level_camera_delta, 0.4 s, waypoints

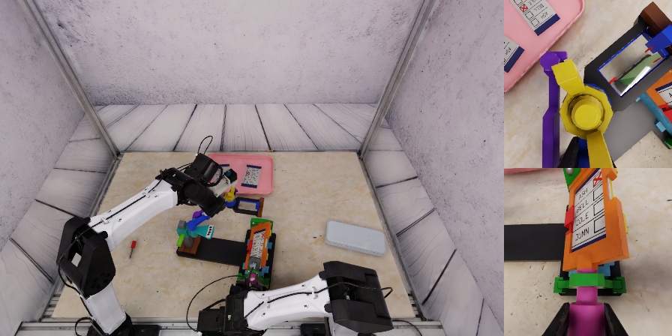R -4 796 255, 9 68 72, 98 5 -17, 28. L -106 730 481, 35 89 30, 65 -1 -76, 12. Camera 892, 0 75 66, 100 0 0

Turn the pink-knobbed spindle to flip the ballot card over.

R492496500504500524495 L499500500499500501498
